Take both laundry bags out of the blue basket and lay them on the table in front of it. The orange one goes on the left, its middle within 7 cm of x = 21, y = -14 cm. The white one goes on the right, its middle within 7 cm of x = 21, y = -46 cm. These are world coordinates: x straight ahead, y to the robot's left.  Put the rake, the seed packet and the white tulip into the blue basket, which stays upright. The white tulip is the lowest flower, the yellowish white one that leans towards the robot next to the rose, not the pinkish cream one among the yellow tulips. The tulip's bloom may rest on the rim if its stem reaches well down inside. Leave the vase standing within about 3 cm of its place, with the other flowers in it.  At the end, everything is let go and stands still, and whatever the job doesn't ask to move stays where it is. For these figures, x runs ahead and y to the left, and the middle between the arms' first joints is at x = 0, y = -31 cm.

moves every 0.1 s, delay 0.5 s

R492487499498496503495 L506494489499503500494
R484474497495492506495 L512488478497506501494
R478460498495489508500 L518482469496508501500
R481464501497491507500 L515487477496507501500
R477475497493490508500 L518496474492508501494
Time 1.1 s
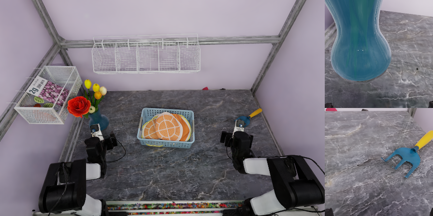C551 R594706371528540587596489474094 L419703375488535593599494515094

R472486492488488509500 L520504468488510502494
R469479492488487511500 L522499463488511502500
R464471493491486512494 L522492462489512502493
R460474491490486513494 L522494463486512502493
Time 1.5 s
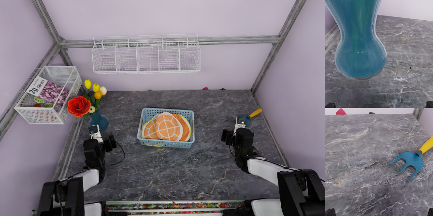C551 R591697370521542588598492480089 L421695369490532594599495512089

R461484489490486512500 L521495467486511502500
R459490488489486512500 L519484471487512502493
R458491487489486513500 L518479472487513503493
R459489489491487512500 L515479475488512503500
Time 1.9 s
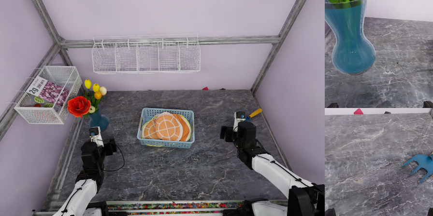C551 R585690370510550586600497491088 L427689361497534594600496505082

R459487490492487512500 L514475477489513502493
R458489491492487513500 L513474478488513502493
R459490491491487512500 L512471480490513502500
R458490492491487512495 L511465483491513502493
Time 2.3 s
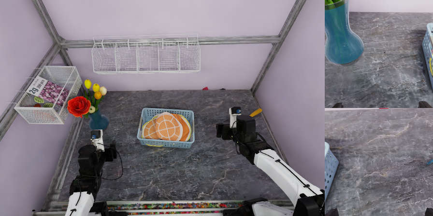C551 R574685367493559581600507504084 L433683353506541591600497495073

R459489491491487512495 L510468484490513502493
R460489491492488512500 L510469485490513502500
R470491493494491510500 L509479487492511501500
R474491494495492509500 L509484486493510501493
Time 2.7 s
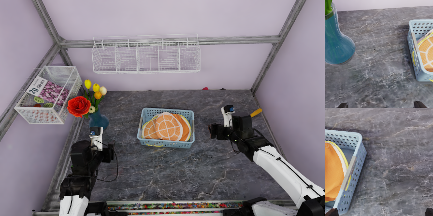C551 R563682364477564573597517516084 L437672347514547587599498485065

R477491495495493508500 L508486487494509501493
R477489496496493507500 L507482489495508501500
R478489497497494507500 L506482491497507500500
R481490497497495506500 L505486492497507500500
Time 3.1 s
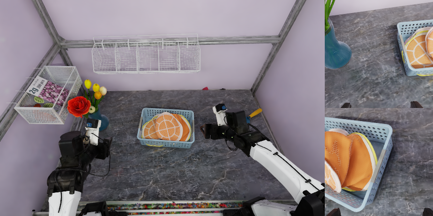C551 R552680362462567564593527526079 L439660345521553582597499476059

R484491497498495506500 L505489492498506500500
R485491498498496505500 L505488493498506500500
R486490498498496505500 L505487494499505500500
R485490499498496505500 L505486494499505500500
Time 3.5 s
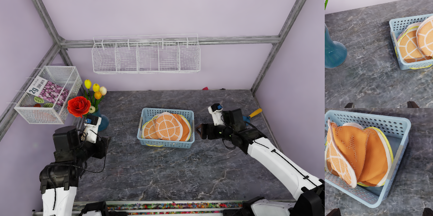C551 R546680361455568558589533530079 L440655343526558578595498469052

R487490499499496505500 L504488495499505500500
R489491499499497504500 L504491495500504500500
R491492499499498503500 L503494496500503499500
R492492499500498503500 L504495496
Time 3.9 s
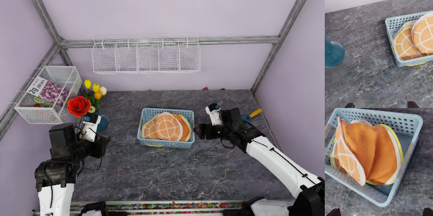C551 R543679360451568555587537532079 L441652341529560575594498466052

R493492500500498503500 L503495497
R494492500500498503500 L503494497
R494492500 L503494497
R495493500 L503495498
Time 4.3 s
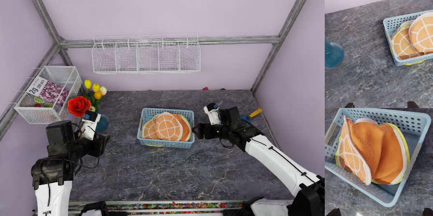C551 R541679359449568553586539533079 L441650341530561574593498464052

R497496500 L502496499
R498499500 L501498499
hold
hold
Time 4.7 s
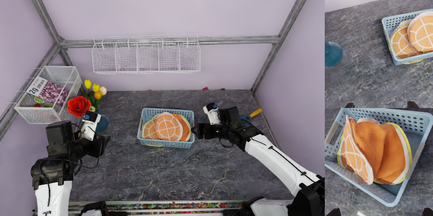C551 R541678359448567552585540534079 L442650340531561573593497463052

hold
hold
R491509507
R482518513
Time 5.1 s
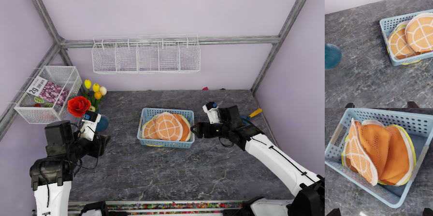C551 R540677359446566551584542535079 L442649340532560573592497462052

R477524518
R477525523503502499500
R478524526504503500500
R479522526505503500500
R481521525505503500500
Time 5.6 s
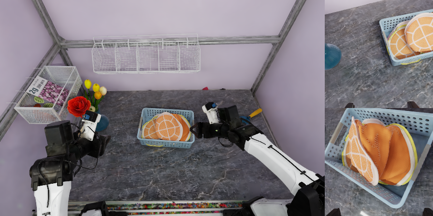C551 R538678359445567550584542535079 L442649340532560573592497462052

R484516524505503500500
R487510523506503501500
R489505521506503501500
R492503519506503501500
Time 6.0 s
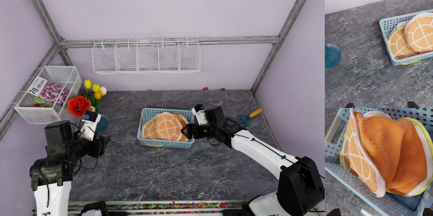C551 R529688363445569547583542536079 L442649340532560573592497462052

R493502517505503500500
R495502515505503500500
R496503513504503500500
R497503512504502500500
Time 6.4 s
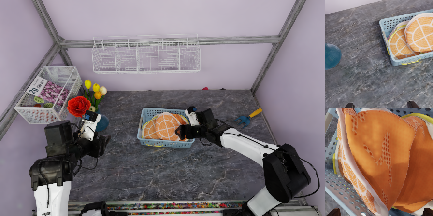C551 R523696368445569546583542536079 L442649340532560573592497462052

R497503513504502500500
R496503513504502500500
R498502511503502500500
R499500508503502500500
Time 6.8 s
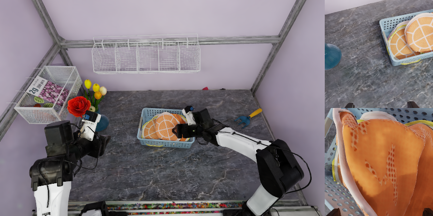C551 R520698370444568548583543536079 L442649340532560573592497462052

R501498507503502499500
R501498507503502499500
R501498506503502499500
R502500505503502499500
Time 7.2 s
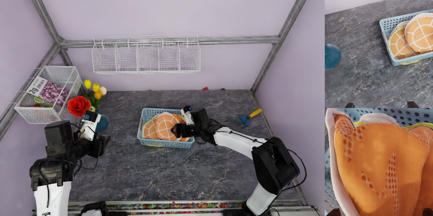C551 R519699372444568548583543536079 L442649340532560573592497462052

R502501504502502499500
R502501503
R501503501
R501502500
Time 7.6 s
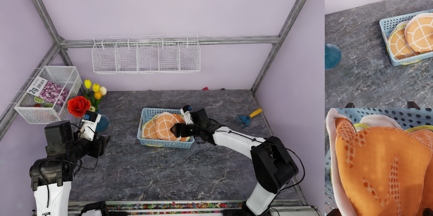C551 R518699373444567548583543536079 L442649340532560573592497462052

R500502499
R500502499
R500502499
R500502499
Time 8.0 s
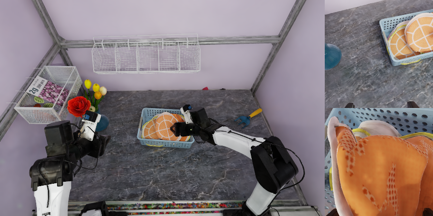C551 R518699374445566551584541536079 L442649340532560573592497462052

R500501499
R501501499
R500501499
R501502499
R501502499
R501501499
hold
hold
hold
hold
R501501499
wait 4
R500500500500500500494
R500500500500500500494
R500500500500500500488
R500500500500500500488
R500500500500500500488
R500500500500500500488
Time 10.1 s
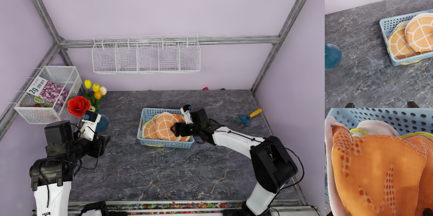C551 R518699374446567551584541535078 L442649340532560573592497462052

R500500500500500500488
R500500500500500500488
R500500500500500500494
R501495503500500500494
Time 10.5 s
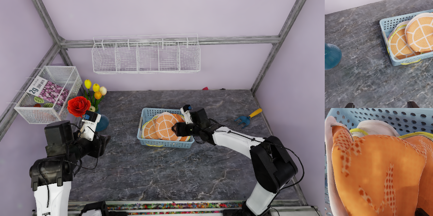C551 R518699374446567551584541535062 L442649340532560573592497462052

R501490506500500500494
R502480510500500500504
R501470513
R501455514
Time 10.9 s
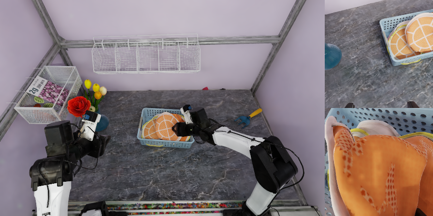C551 R518699374446567551584541535059 L442649340532560573592497462052

R500445513
R499435505500498500500
R499427497
R491439483495497497500
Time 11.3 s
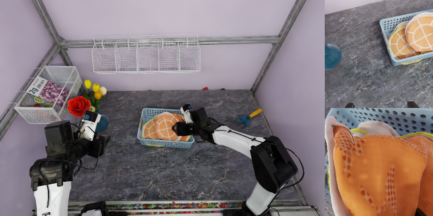C551 R519698375446568550584541535059 L442649340532560573592497462052

R483454471491497495500
R485473471491497495500
R480493468488498494500
R480508469486500493500
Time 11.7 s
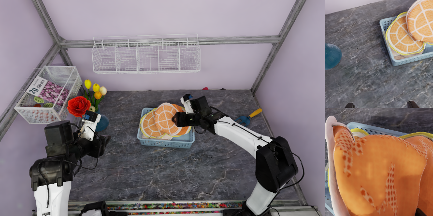C551 R518683379447568551585541534059 L442649340532560573592497462052

R475512468485501492500
R479506475489500494500
R480502476490501495500
R479501476490501495500
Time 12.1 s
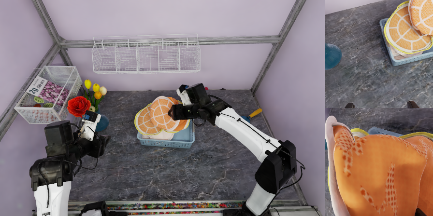C551 R512668374447571546584540536059 L442649340532560573592497462052

R474502473489501494500
R478502476491501495500
R479504474490501495500
R480504473489502494500
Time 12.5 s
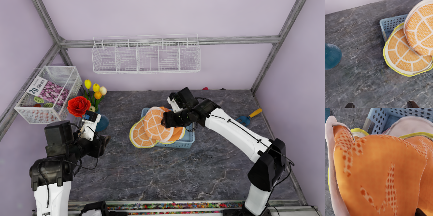C551 R505672363452581534587538533059 L442649340532560573592497462052

R475503472489501494500
R479503475491501495500
R481506473489500494500
R482508472488501493500
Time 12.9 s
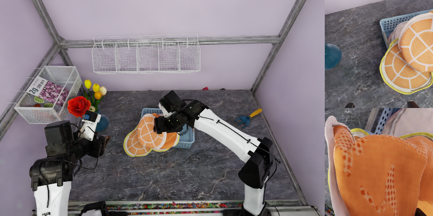C551 R497673355457586525588535530059 L442649340532560573592497462052

R476509470487501492500
R484508473489500494500
R488516474491500494500
R493523475492501495500
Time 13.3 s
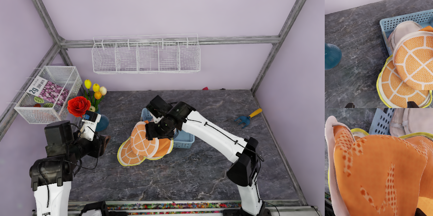C551 R489675347461591517590533528059 L442649340532560573592497462052

R488526477493501496500
R485535479495501498500
R483535484
R485533489
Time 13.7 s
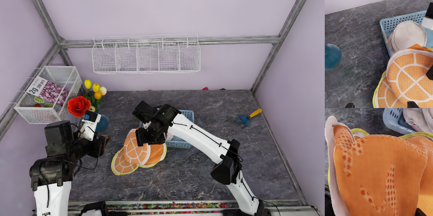C551 R480678340467594509592530526059 L442649340532560573592497462052

R486518495501501504500
R485502499503501507500
R488499500503501506500
R492501499502500505500
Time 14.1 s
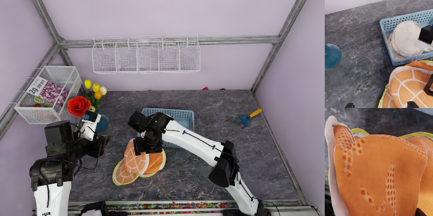C551 R479688333474596503594525524059 L442649340532560573592497462052

R495500499501500504500
R495498499501500504500
R495495499501500504500
R496495498501500504500
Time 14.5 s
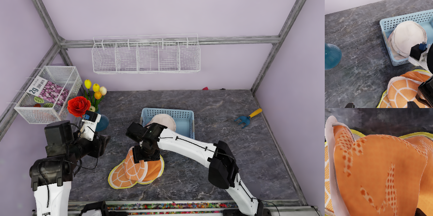C551 R476699331475597502594524523059 L442649340532560573592497462052

R497497498501500503500
R498499497
R498499497
R499498496
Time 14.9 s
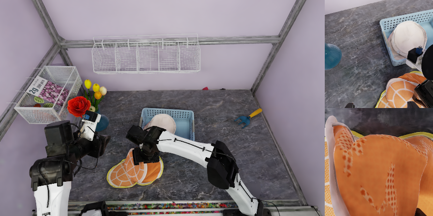C551 R476704331474597502594525523059 L442649340532560573592497462052

R501498495
R501498495
R501498495
R501498495
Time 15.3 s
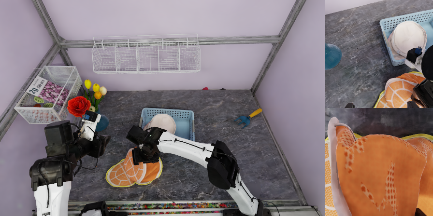C551 R475704332472596503594527523059 L442649340532560573592497462052

R501498495
R501498495
R501498495
R501498496
R501498497
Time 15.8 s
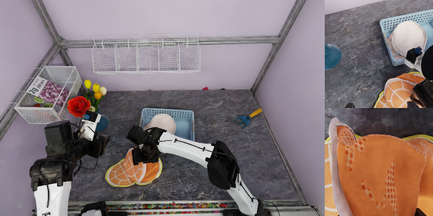C551 R475704332471596504593527523059 L442649340532560573592497462052

R502498498
R502498499
R502498499
R502498499
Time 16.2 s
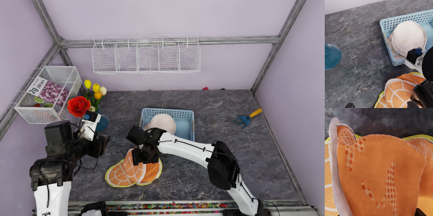C551 R474704331471596504593528523059 L442649340532560573592497462052

R502498499
R502498500
R501498501
R500498501
R500498502
R499498502
R499498502
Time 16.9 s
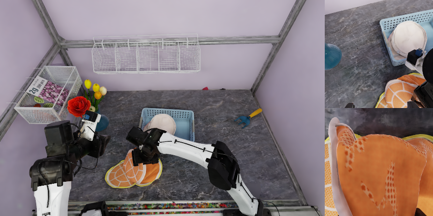C551 R475704330471596503593527523059 L442649340532560573592497462052

R499498502
R499499502
R499499502
R499499502
R499498502501500501516
R499498502501500501516
R499498502501500501511
R499498502
R499499502
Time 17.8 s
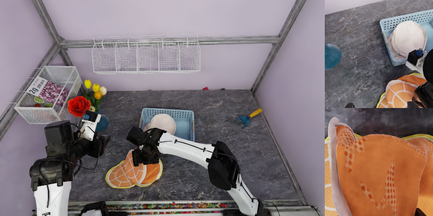C551 R475704330472596502594527523059 L442649340532560573592497462052

hold
hold
hold
hold
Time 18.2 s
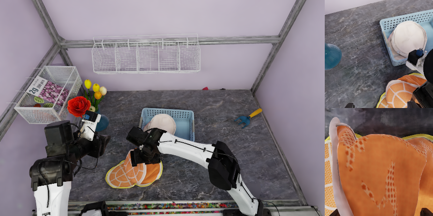C551 R475704330472596502594527523074 L442649340532560573592497462052

R504486500 L507506512497499501500
R509473500 L514513524495497502500
R513460499 L519518534492496502500
R510463499 L510515530494493502500
R513465502 L506514531495490502494
R518470502 L508512533495490502494
